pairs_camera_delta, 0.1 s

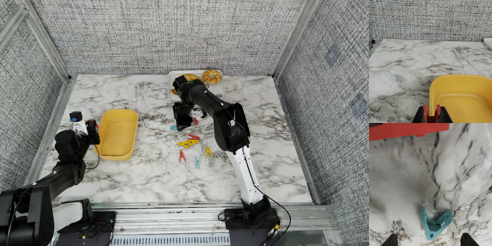R -29 0 1025, -30 56 78, 21 83 -52, 58. L -374 1 888, 2 -67 74, 100 -1 -4, 15. Camera 886, 2 -56 -83

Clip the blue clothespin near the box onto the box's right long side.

R: position x=+6 y=+12 z=+15 rotation rx=-1.9 ry=+2.0 rz=+0.4 grip=+1 | L: grip=-15
